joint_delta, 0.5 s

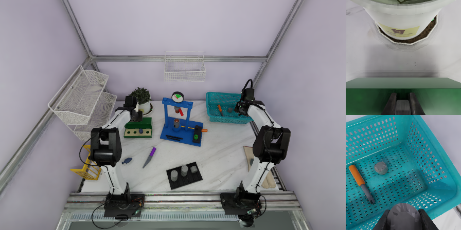R joints -8 112 95 -37 15 18, 500 -414 158, 53 -34 -78, -52 -86 2, 36. L joints -1 110 84 -33 -1 -2, 482 293 105, 52 0 -86, 1 -100 0, 16. Camera -117 57 869, 63 -1 -77, -1 -100 0

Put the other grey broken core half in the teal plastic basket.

R464631637521464465494 L500504504491496499499
